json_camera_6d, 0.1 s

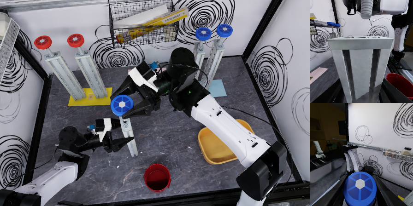R -87 8 492, -83 48 -28, -55 -75 36, 58. L -93 96 674, 96 -26 9, 27 83 -48, 61. Camera 865, -1 -50 -87
{"right": {"position": [-0.087, 0.008, 0.492], "rotation": [0.037, -0.450, -0.892, -0.552, -0.753, 0.357], "gripper": 0.058}, "left": {"position": [-0.093, 0.096, 0.674], "rotation": [-0.047, -0.487, -0.872, 0.268, 0.835, -0.481], "gripper": 0.061}}

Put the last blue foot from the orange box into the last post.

{"right": {"position": [-0.098, 0.004, 0.507], "rotation": [-0.003, -0.492, -0.871, -0.561, -0.720, 0.409], "gripper": 0.039}, "left": {"position": [-0.091, 0.098, 0.678], "rotation": [-0.038, -0.484, -0.874, 0.269, 0.838, -0.475], "gripper": 0.039}}
